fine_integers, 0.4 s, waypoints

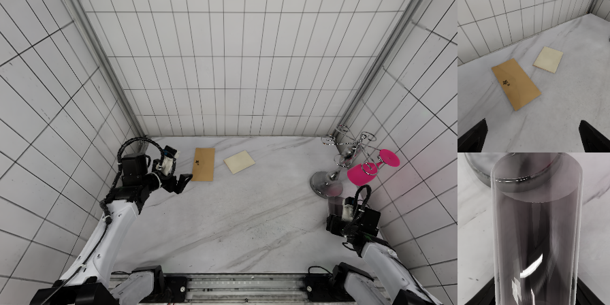R 218 -389 32, 56 -17 -81, -30 -95 -1, 65. L 346 240 223, 69 -50 -52, -58 -82 2, 93. Camera -51 59 800, 65 0 -76, -1 -100 0
21840,-38883,3220,28705,-4489,9338,6535,34625,23993,22336,23855,-7463,13291,9323

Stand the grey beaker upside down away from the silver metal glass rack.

19926,-34104,10028,30177,-1459,8432,3780,34637,23994,22351,23852,-7466,13303,9400
